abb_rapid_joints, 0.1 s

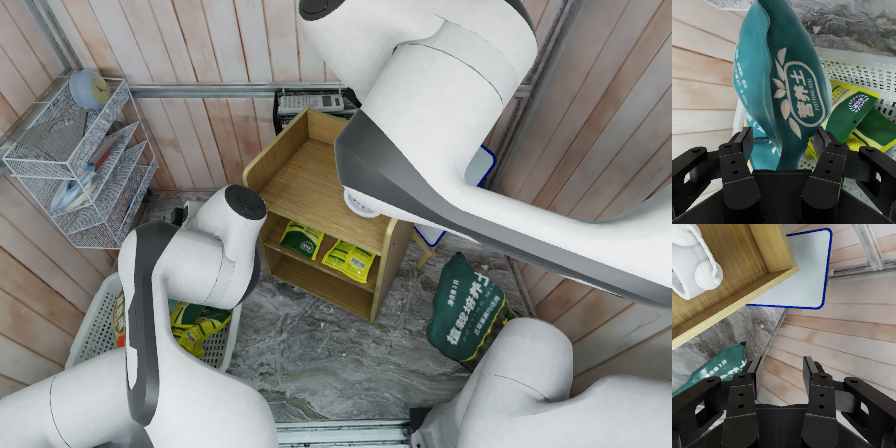R joints 55 -44 -5 -128 -41 76 -34, 308 -216 543, 37 -50 -78, 42 -66 62, 36. L joints 27 -75 -68 -166 -26 109 -55, 262 281 242, 5 63 -78, 25 -76 -60, 54. Camera -120 -48 890, 63 -2 -78, -2 -100 0
T_ROB_R: MoveAbsJ [55.3,-43.6,-4.5,-128.1,-41.4,76.2,-33.6], vmax, fine, tool0;
T_ROB_R: g_MoveTo 36.0;
T_ROB_L: MoveAbsJ [27.2,-75.3,-68.1,-165.5,-26.3,108.6,-54.5], vmax, fine, tool0;
T_ROB_L: g_MoveTo 53.8;

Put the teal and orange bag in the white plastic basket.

T_ROB_L: MoveAbsJ [27.0,-75.6,-67.7,-166.1,-26.5,108.8,-54.3], vmax, fine, tool0;
T_ROB_L: g_MoveTo 17.3;
